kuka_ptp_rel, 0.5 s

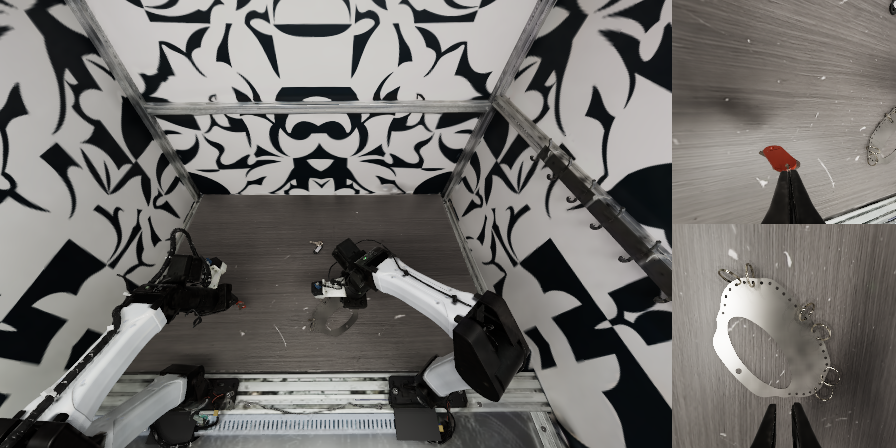R joints 40 89 63 -54 -9 -53, 225 -91 94, 5 24 -97, 100 5 6, 13. L joints -2 60 40 -48 18 -14, 218 239 102, 31 -34 -89, 7 -92 38, 3. Camera -54 -53 802, 63 -1 -78, -1 -100 1

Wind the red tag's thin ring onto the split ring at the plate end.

R: PTP_REL {A1 13.01, A2 6.62, A3 1.41, A4 7.29, A5 2.76, A6 6.53}
R: GRIP(13.1)
L: PTP_REL {A1 0.10, A2 0.24, A3 0.09, A4 -0.02, A5 0.18, A6 0.12}
L: GRIP(0.0)
